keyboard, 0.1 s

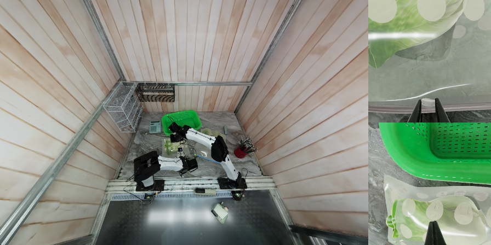R -87 788 448, -38 90 22, 90 30 30, 0. L -41 862 308, -21 76 61, 98 14 16, 15. Camera 886, 0 77 63, 100 0 0

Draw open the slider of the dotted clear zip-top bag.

R> d1 L> d6 w1 x3
